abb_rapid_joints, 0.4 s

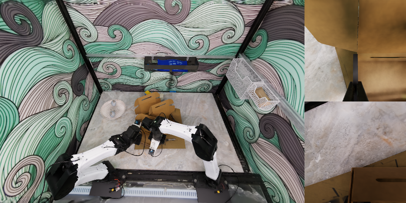R joints 58 116 91 -65 0 -104, 204 19 62, 0 0 -100, 31 95 0, 20. L joints -40 62 29 -18 -15 -18, 244 152 89, 64 -20 -74, -30 -95 0, 6. Camera -139 30 882, 65 4 -76, 5 -100 -1
T_ROB_R: MoveAbsJ [57.8,116.2,90.7,-65.0,-0.1,-104.0], vmax, fine, tool0;
T_ROB_R: g_MoveTo 19.9;
T_ROB_L: MoveAbsJ [-40.4,61.7,29.1,-17.9,-15.3,-17.7], vmax, fine, tool0;
T_ROB_L: g_MoveTo 5.5;

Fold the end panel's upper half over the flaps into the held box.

T_ROB_R: MoveAbsJ [57.8,116.2,90.7,-65.3,-0.2,-104.0], vmax, fine, tool0;
T_ROB_R: g_MoveTo 7.1;
T_ROB_L: MoveAbsJ [-40.4,61.7,29.1,-18.0,-15.1,-17.7], vmax, fine, tool0;
T_ROB_L: g_MoveTo 1.4;
